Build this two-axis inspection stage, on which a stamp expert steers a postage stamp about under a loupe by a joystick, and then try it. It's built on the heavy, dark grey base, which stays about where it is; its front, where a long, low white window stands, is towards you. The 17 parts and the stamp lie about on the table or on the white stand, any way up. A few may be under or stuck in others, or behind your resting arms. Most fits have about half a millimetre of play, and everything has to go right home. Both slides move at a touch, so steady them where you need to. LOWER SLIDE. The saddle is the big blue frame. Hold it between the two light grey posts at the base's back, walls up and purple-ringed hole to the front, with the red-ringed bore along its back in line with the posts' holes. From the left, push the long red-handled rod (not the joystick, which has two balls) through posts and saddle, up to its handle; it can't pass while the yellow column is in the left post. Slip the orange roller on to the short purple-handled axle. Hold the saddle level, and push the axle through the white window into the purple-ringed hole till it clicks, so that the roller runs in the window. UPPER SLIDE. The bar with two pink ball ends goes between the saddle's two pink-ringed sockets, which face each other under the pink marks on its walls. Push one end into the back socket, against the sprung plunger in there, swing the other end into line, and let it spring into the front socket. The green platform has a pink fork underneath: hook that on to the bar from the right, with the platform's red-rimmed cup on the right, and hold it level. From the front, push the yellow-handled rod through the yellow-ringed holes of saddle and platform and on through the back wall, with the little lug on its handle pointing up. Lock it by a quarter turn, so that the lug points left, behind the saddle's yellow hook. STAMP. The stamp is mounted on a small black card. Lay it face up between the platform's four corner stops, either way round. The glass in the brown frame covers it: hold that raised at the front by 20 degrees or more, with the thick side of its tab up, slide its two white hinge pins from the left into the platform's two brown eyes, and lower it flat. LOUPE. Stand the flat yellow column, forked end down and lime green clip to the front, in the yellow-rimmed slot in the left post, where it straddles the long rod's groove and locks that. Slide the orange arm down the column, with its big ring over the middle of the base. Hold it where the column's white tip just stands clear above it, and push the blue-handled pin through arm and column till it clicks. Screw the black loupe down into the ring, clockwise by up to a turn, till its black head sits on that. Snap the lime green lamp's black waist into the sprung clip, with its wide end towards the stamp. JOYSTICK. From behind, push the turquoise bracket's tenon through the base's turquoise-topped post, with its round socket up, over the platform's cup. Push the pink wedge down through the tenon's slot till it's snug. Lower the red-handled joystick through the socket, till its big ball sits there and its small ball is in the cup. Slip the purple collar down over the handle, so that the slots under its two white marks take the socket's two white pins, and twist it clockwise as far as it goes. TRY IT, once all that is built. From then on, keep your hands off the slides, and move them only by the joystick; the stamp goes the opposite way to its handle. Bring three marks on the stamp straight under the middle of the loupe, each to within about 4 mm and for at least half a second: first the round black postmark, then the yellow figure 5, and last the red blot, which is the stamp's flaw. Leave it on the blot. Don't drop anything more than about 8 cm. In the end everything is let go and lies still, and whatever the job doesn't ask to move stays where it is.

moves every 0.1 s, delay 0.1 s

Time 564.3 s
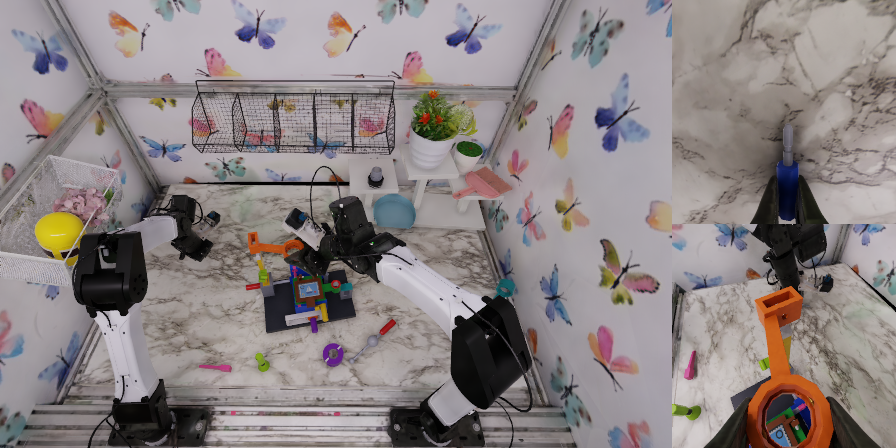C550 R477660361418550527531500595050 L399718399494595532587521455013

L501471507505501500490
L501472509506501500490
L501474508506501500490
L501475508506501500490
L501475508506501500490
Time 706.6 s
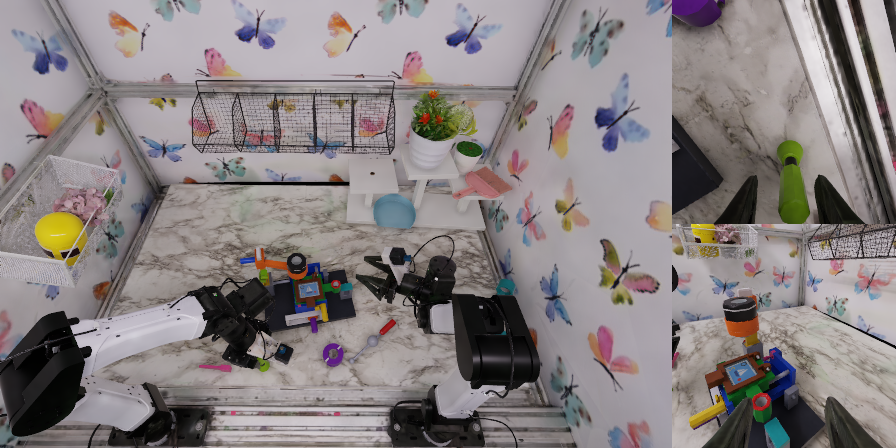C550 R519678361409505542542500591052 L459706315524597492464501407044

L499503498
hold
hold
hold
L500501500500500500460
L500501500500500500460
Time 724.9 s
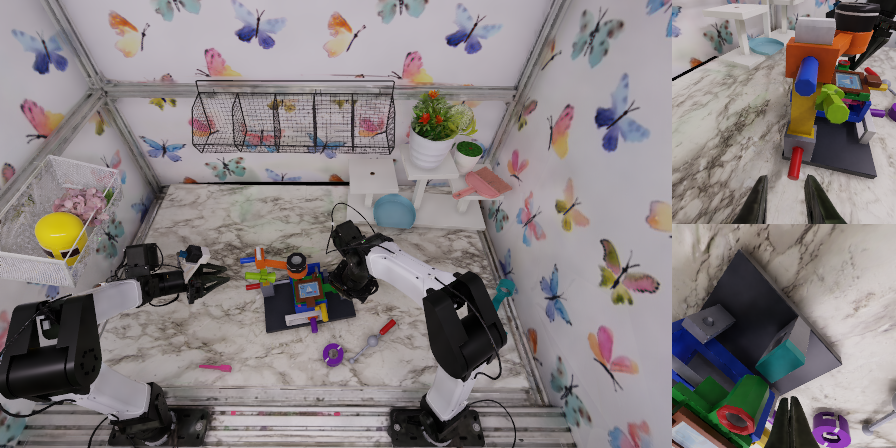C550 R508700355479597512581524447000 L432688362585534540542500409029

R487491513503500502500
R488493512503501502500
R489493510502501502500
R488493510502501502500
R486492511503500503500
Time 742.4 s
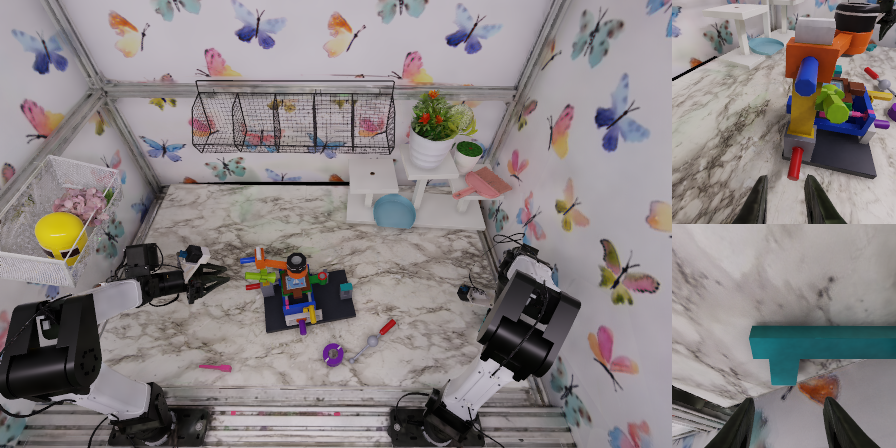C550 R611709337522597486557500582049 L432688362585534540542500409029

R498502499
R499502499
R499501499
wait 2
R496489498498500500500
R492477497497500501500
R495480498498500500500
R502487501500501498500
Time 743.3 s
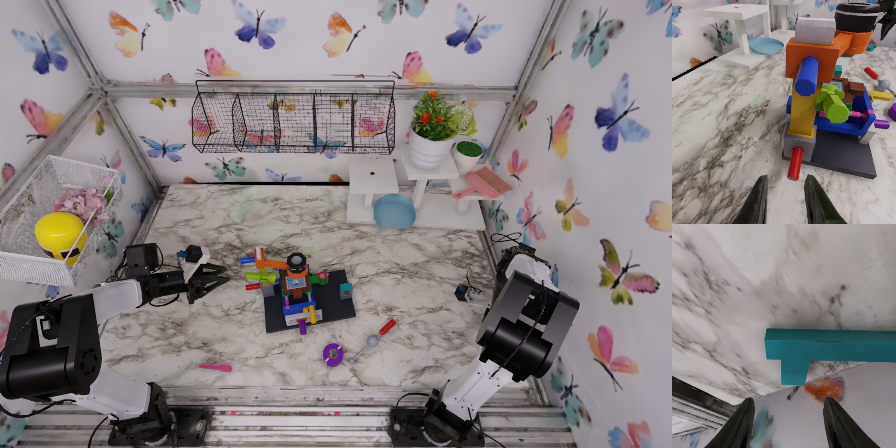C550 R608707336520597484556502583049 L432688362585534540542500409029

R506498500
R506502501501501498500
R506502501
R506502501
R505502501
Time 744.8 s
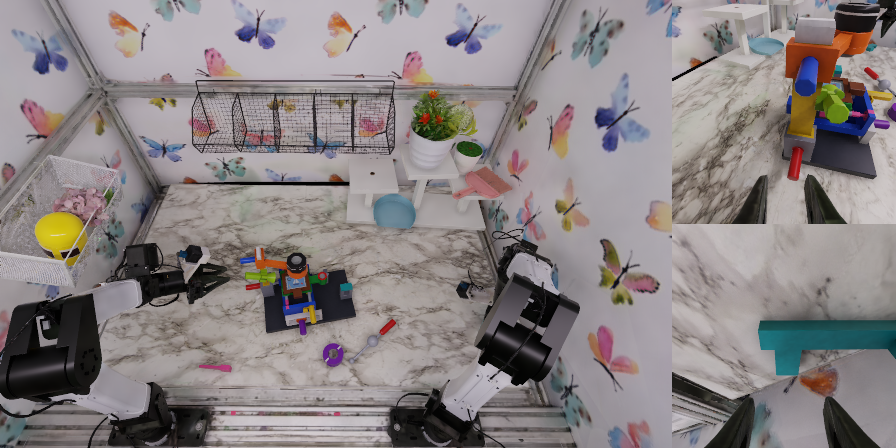C550 R609706337522596486557499582050 L432688362585534540542500409029

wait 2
R505510504502500499500
R511519508504500497500
R508524501501500499500
R504524495498499501500
R501515495
R504512501501499499500
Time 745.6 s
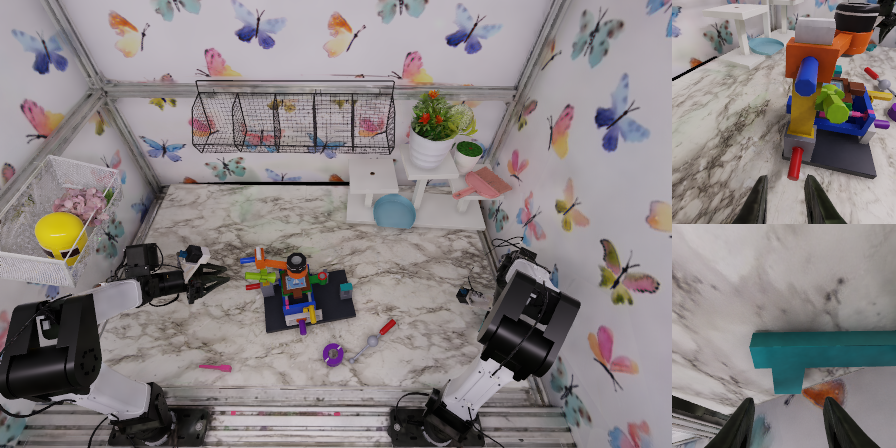C550 R611712335522596485558499582050 L432688362585534540542500409029

R508511507503499498500
R509512508503499497500
R508511507503499498500
R504509503501499499500
R502508500500499501500
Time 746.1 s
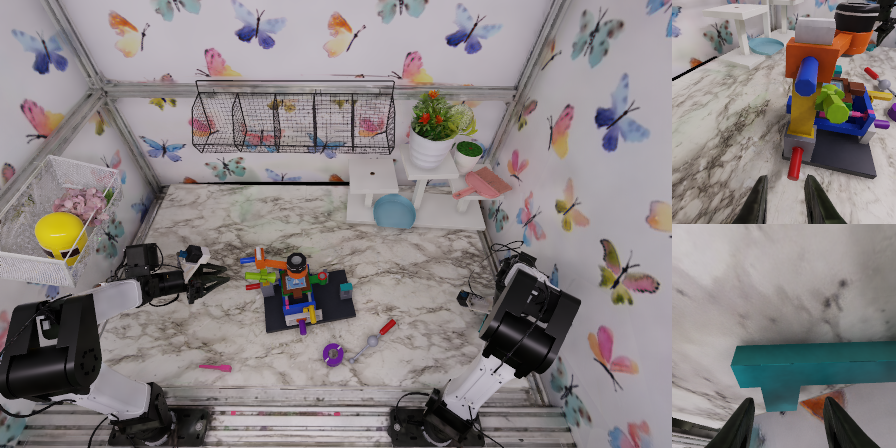C550 R613716336524596488558496582050 L432688362585534540542500409029

R500509497498499502500
R498510495497499502500
R496510494497499503500
R497508496498499502500
R498505498
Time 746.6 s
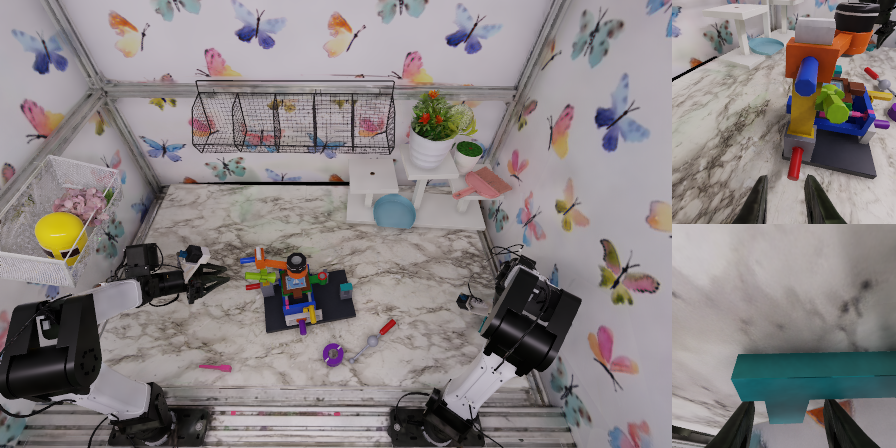C550 R613718335523596486558498582050 L432688362585534540542500409029

R499504500
R499503500
R499503500
R499503500
R499503500
hold
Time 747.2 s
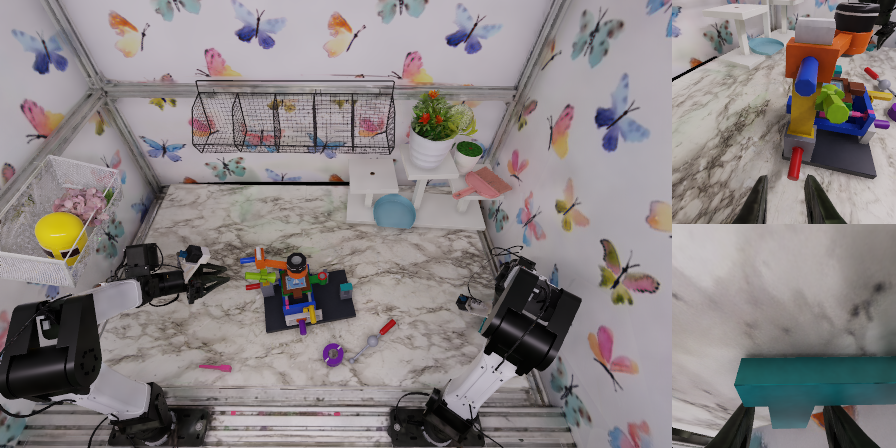C550 R612719334523596485557499582050 L432688362585534540542500409029

hold
R500500500500500500460
R500500500500500500460
R499500499499500501469
R499500499499500501477
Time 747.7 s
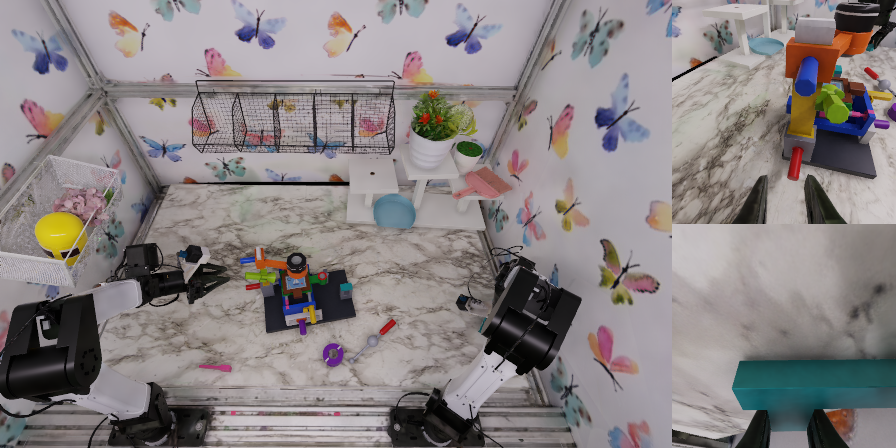C550 R613719335523596486557499582024 L432688362585534540542500409029

R499500499499500501477
R499500499500500501477
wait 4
R494491495497500502490 L503488505502502501500
R490481492495500504490 L506477511504504503500
R487475504501499506490 L507458520511505505510
R487471519508498505490 L509445525518506507509
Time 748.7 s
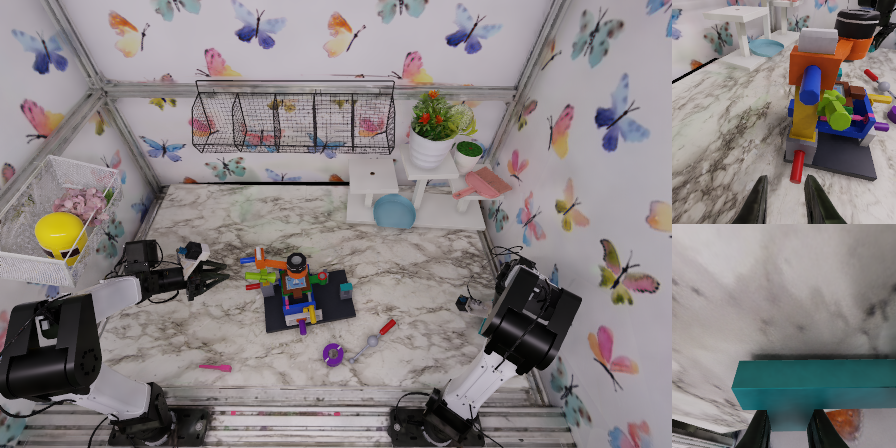C550 R611718333520596482557504582024 L432685364586534539541502409031

R484471539516497505490 L512435528526506509511
R481470552521497505490 L514431530531507511506
R469466566525495508490 L519426535539507512507
R459463574527494511490 L523423538545506512500
R449458576528492513490 L528428537548506511500
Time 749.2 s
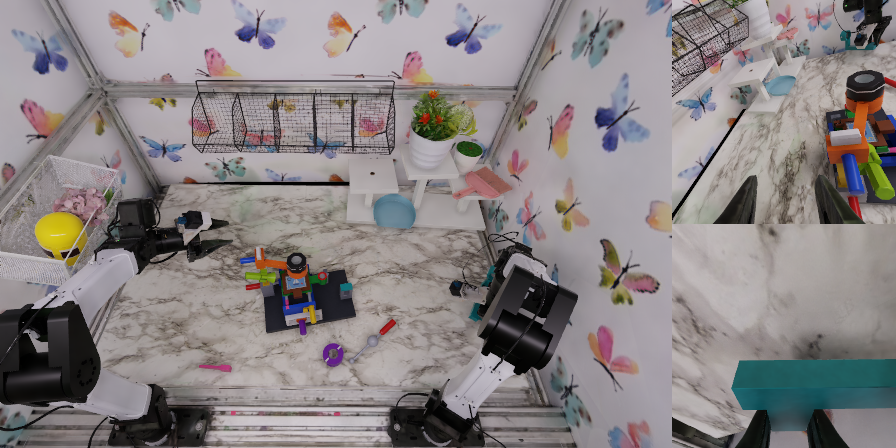C550 R604712344510599494552500586024 L439657376587526541529540413045

R443454575528491515490 L531432537549505510500
R438451568527491517490 L534441536549504508500
R435447563526490518490 L536447535548503506500
R431444557525490519490 L538450530549502503500
R428441552524489520490 L539447526550502501500
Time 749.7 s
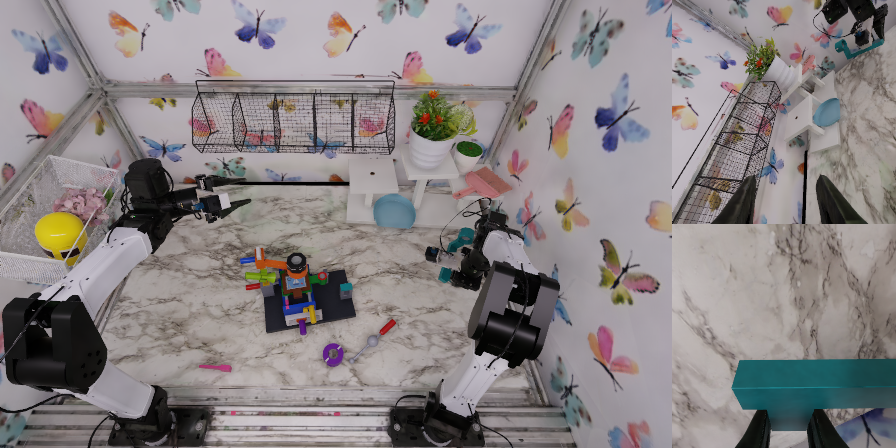C550 R583702368490598519540487591024 L454633385591509540514584448046

R425437546523488521490 L540446518552501498500
R423433541522487522490 L540444512553501496500
R421430533521486523490 L540456504554500492500
R420429527520485524490 L540467498554500489500
R419428518518484525490 L536496493547500488500
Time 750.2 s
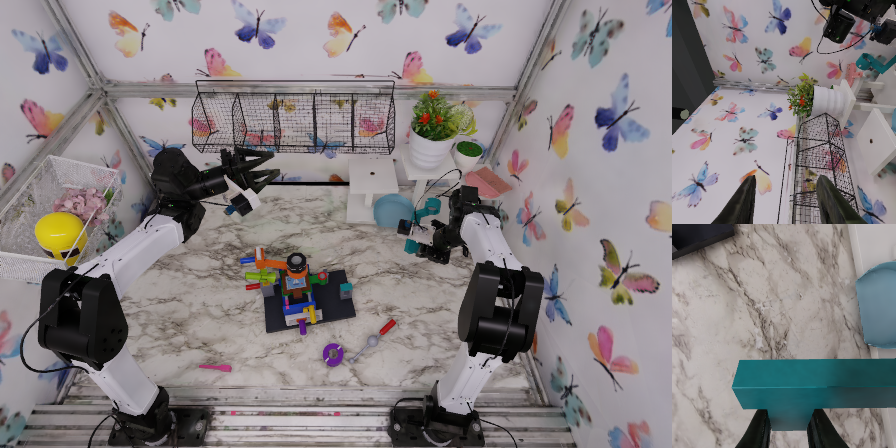C550 R557686382464588531528478593024 L472617388595485528515599503046

R419425512517483526490 L533517490541500487500
R418423504516482526490 L524531491529498489500
R419421498515482526490 L518536494518498490500
R420421490513481526490 L517524501508497493500
R423419484513480527490 L519512507502496495500
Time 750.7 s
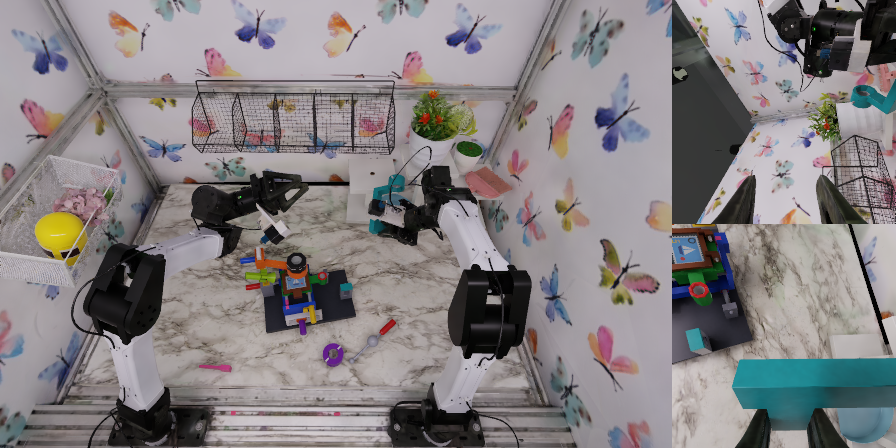C550 R529669385437572530514473595024 L485628383594469512525590537046

R429421478512480525490 L514503510499495496500
R435423474511480524490 L508500511498495496500
R451435478511485518490 L502501514498494496500
R465446483510489513490 L501502515497494496500
R479459489509494509490 L501502515497494497500
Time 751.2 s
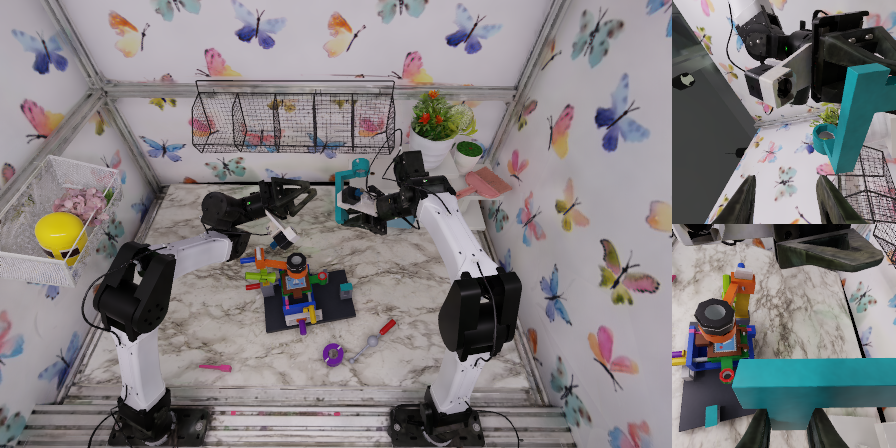C550 R506652379419555518500469595024 L489630381594467510526588539046

R487463493509496507490 L501503514497495497500
R490467495508497507490 L501502512498496497500
R490467495509497507490 L501501508498497498500
R490468495509497507490 L500499503
R490469495509497507490 L500498500
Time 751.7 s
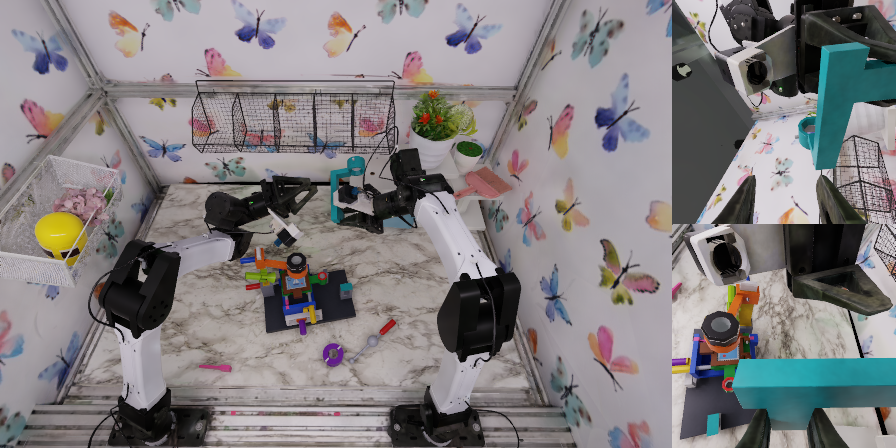C550 R505650378417554517499469595024 L489631385593465515527588538046

R491470496508498506490 L500498499
R494475497507498504490 L500498498
R497484499505499503490 L500498498
R500496501 L500499498
R500505501 L500499498
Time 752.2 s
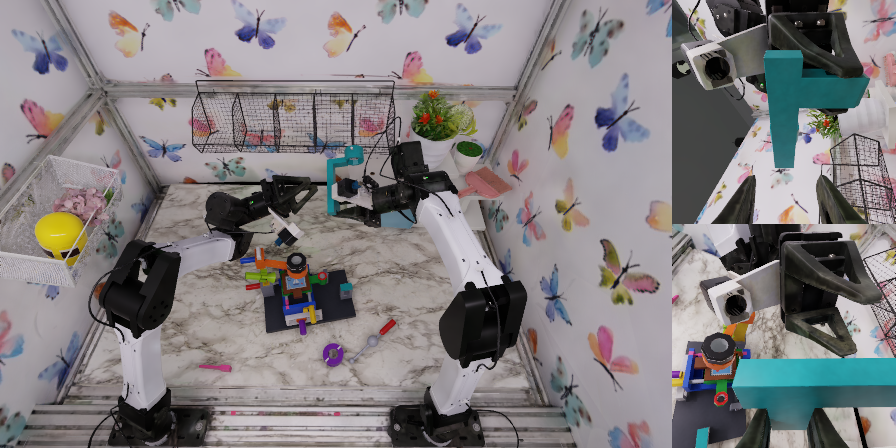C550 R502641377414547519499460592024 L489631386592465516527588538046

R501508502 L500499498
R501508501 L500499498
R501508501 L500499498
R501508501 L500499498
R501507501
R501506501 L500499498
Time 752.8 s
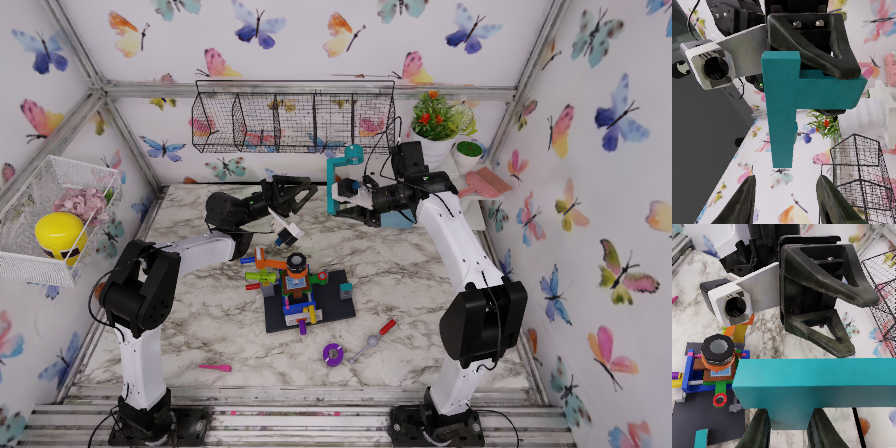C550 R502641377413546519499460592024 L489631385592465516527588538046

R501505502
R501504502 L500499498
R501503502
R501503502
R501503502
R501503501
R500503501
R500503501
R500502501 L508499502498500502500
L516500505496500504500
L518493503499500502500
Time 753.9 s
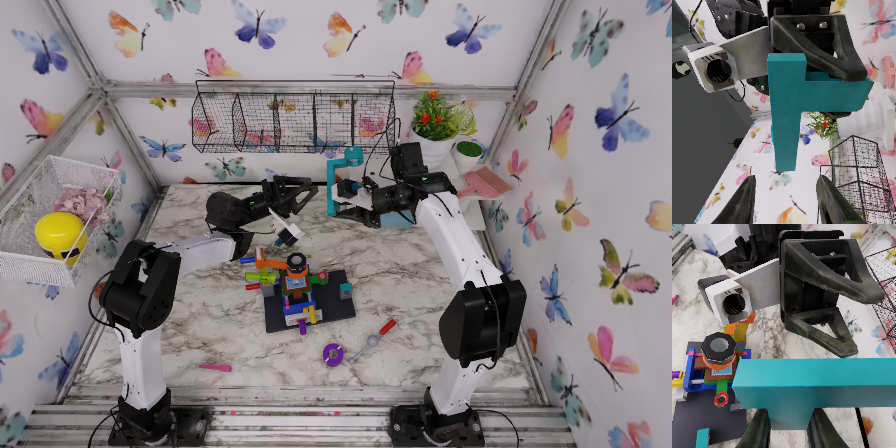C550 R502642377414547518499462592024 L490632385593466516526589537046

L515484500503499500500
L512487503503498499500
L511491508501497500500
L507494509500496500500
L507496510500496500500
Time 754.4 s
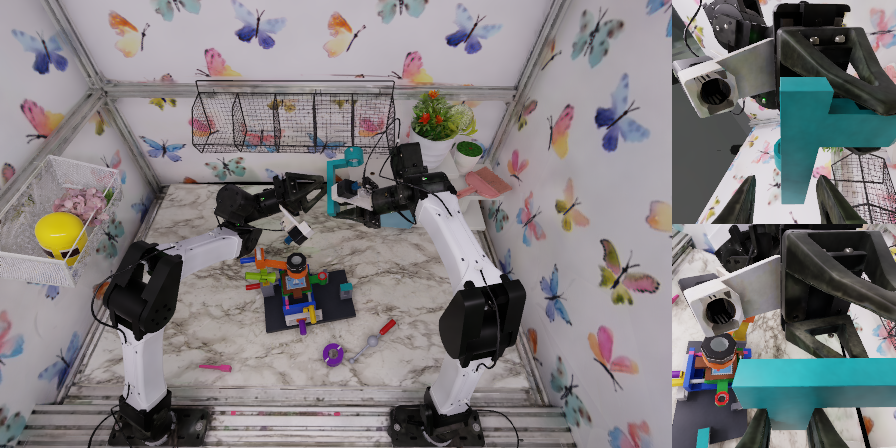C550 R502642377414547518499462592024 L497628384594468513526589536046

L507499510499496500500
L507497510500497499500
L509495509501497499500
L511495510502497498500
L509498509502496498500
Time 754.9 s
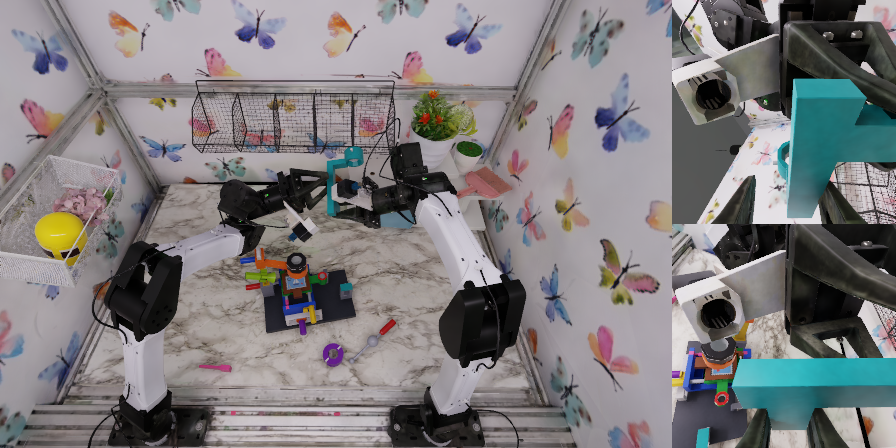C550 R502642377414547518499462592024 L499626384594468513525590536046

L507499509502496498500
L504501508502497498500
L502501508502497499500
L502501508502497499500
L502501508502497499500
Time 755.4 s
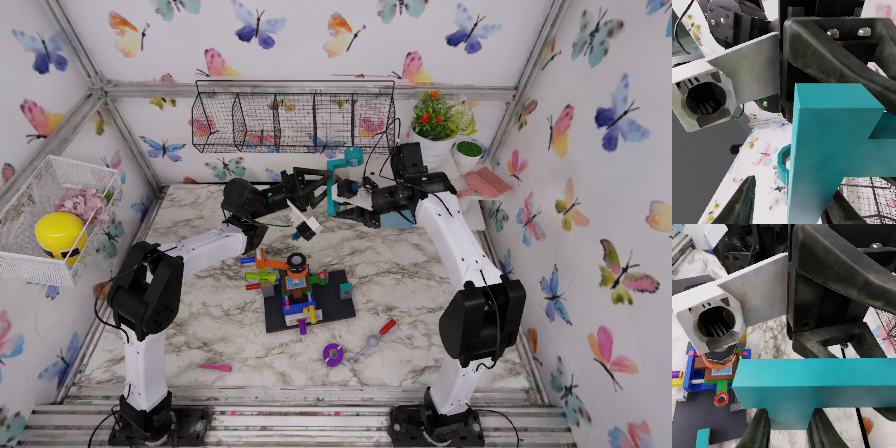C550 R502642377414547518499462592024 L501625384594468513525589537046

L501501508501497499500
L501502506
L500503504
L500503502
L500503501
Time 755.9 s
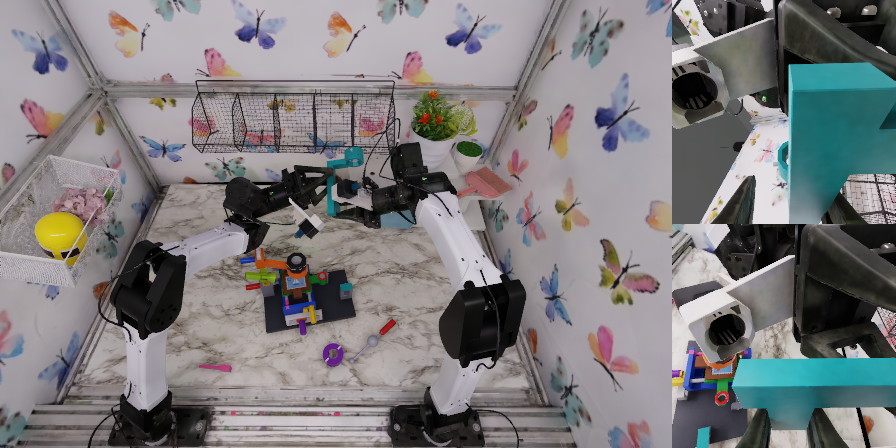C550 R502642377414548519499462592024 L501625386593467516525589539047

L500503500
L500503500
L500503500
L500503500
L500503500
L500502500
L500502500
L500502500
L500502500
L500502500
L500502500
L500502500
L500502500
L500502500
L500502500499501500460
L500502500499501500460
R501502501 L499498498501501499473
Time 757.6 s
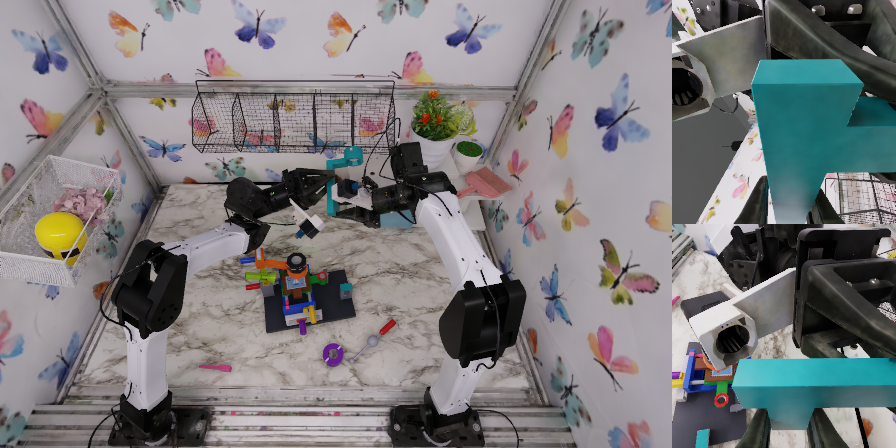C550 R502642377413547518498461592024 L501626387593467516525589538025

R501503501 L499496497501501499479
R501503501 L499496497501501499479
R501503501 L499496497501501499479
R501502501 L499496497
R501502501 L499496497
R501502501 L499496497
R500502500 L499496497
R500502500 L499496498
R500502501 L500496498
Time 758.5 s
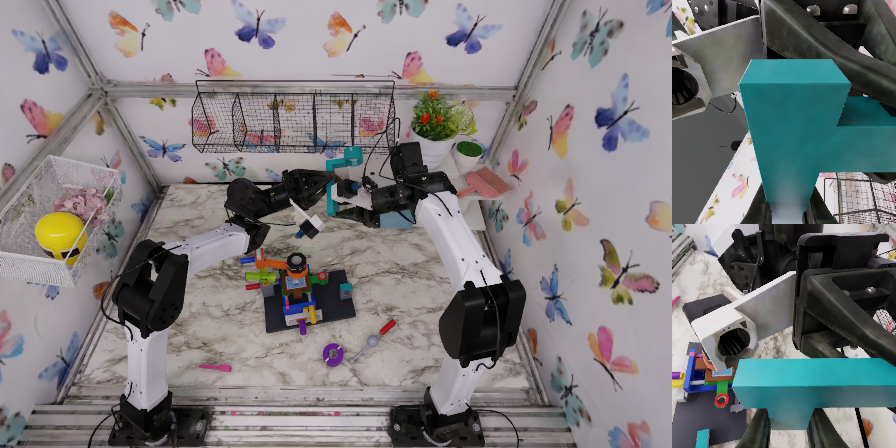C550 R502641377413547518498461592024 L501626387593467516525589538022

R501502501 L500496498
R501502500 L500496498
L500496498
R500502500 L500496498
L500496498
L500496498
R501502500 L500496498
R501502500 L500497498
R501502500 L500497498
R501502501 L500497498
R501502501 L500497498
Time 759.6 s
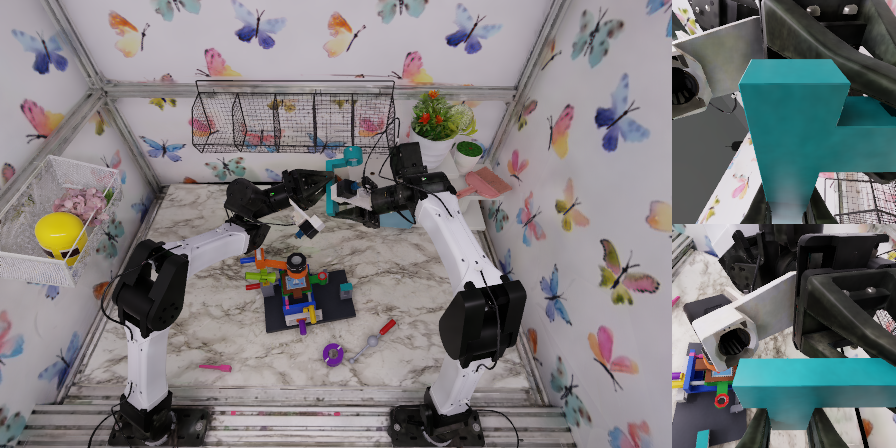C550 R501641376413547518498461592024 L501626387593467516525589538022

R501502501 L500497498
R501502501 L500497499
R501502501 L500497499
L500497499
L500498499
R500501500500500499521 L500498499
R500501500500500499521 L500498499
R500501500500500500519 L500498499
R498499498 L500502504
R498498497 L500504507499496502490
R498496497 L500505508499496502490
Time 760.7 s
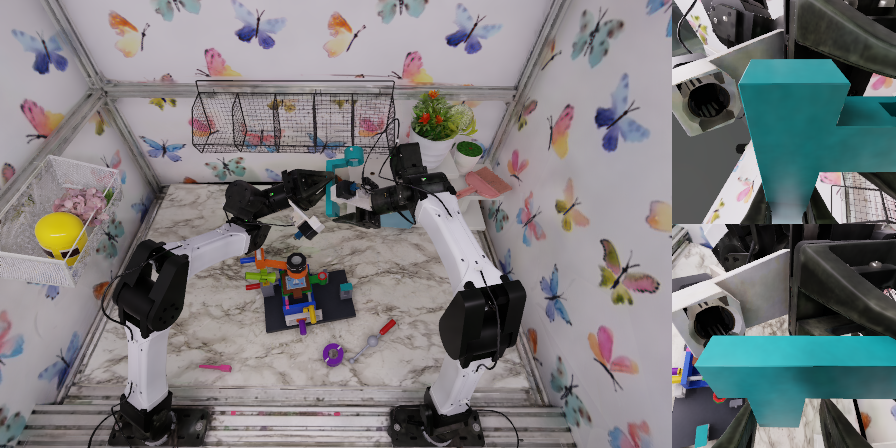C550 R502643377415549520499461592044 L501625385593465512529588538022

R498496497 L499504507499496502490
R498497497 L499502506499497501490
R498497498 L498500505
R499498498 L498499503
L498498502
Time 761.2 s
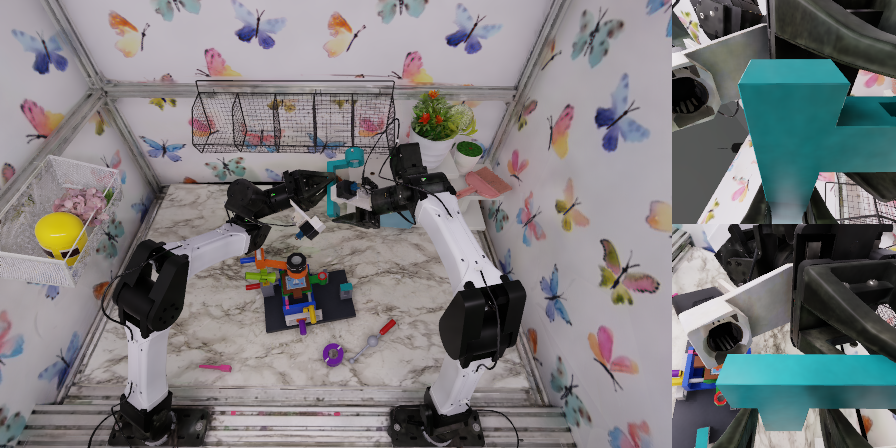C550 R502642377414548519499461592044 L502626386593467515526589537022

L499497500
L499498499
L499498499
L499498499
L499498499
L500498498
L500498499
hold
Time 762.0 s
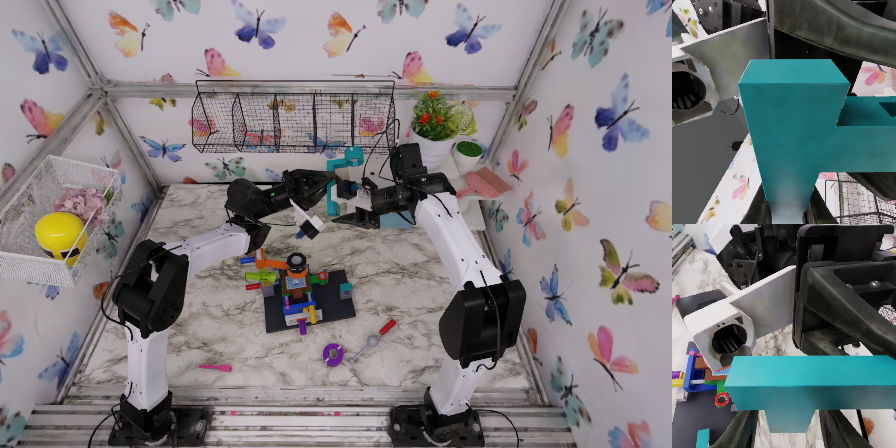C550 R502642377414547518498462592044 L502626386593467515526589538022

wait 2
R509498494498499499500
R518496488497498498500
R524491487494500499500
R523484487493501501500
R521481490485507505500
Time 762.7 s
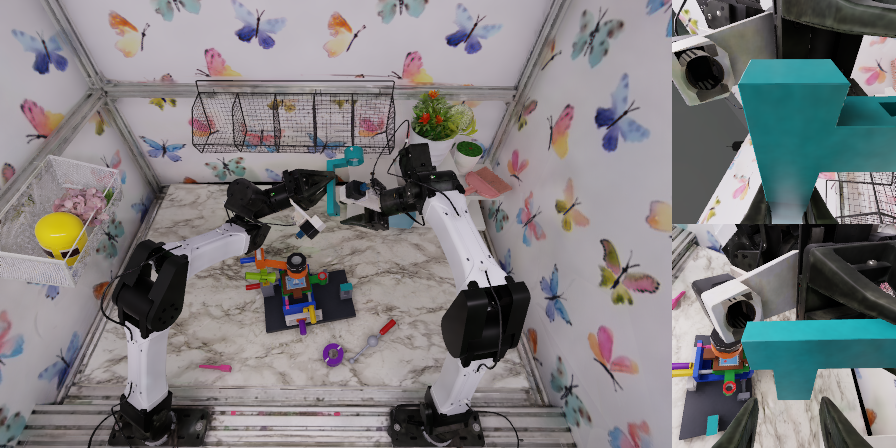C550 R507642375415549518499464593044 L502626386593467515526589538022

R520482493476512508500
R519484498469517511500
R517485502465520513500
R514489502462520514500
R514490501460520514500
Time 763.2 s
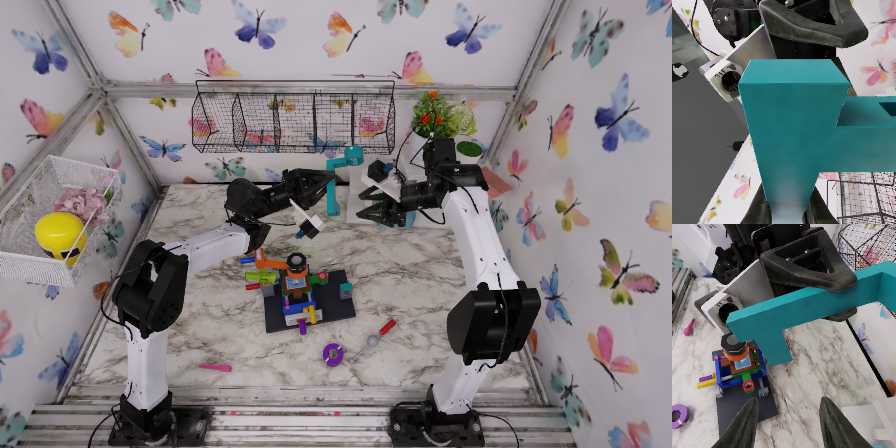C550 R516637376414546521516485598044 L502625386593466515526589538022

R514490500459520515500
R514491501458520515500
R514494501457520516500
R514494501458520516500
R515494501458520517500 L502497507485499494490
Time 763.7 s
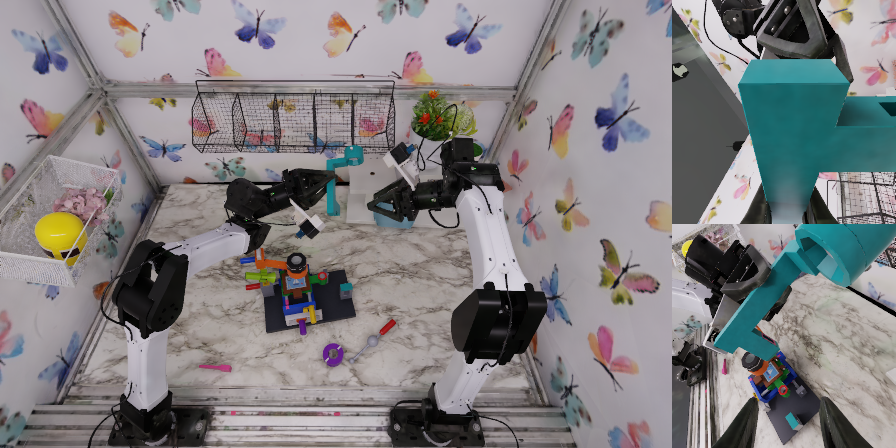C550 R524634377412541525541537584044 L502625386593466515526589538022

R515493501458519517500 L504493515470498487490
R515493500458519518500 L507491519459498481490
R515493500458518518500 L512491519455500478490
R516492504462518518505 L514495517454501476490
R517491507465518517505 L513499519453502475490
